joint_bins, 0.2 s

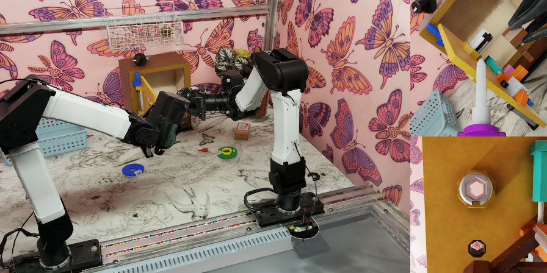R joints 10 101 43 55 -65 88, 365 -88 208, 27 96 -1, -1 -1 -100, 21. L joints -76 84 51 5 -67 18, 235 -4 239, 97 -12 -20, -22 -69 -69, 28. Camera -685 148 715, 82 -26 -51, -30 -95 0

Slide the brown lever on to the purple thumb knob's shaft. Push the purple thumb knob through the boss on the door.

133 128 129 126 133 126 0 128 128 128 128 128 128 0
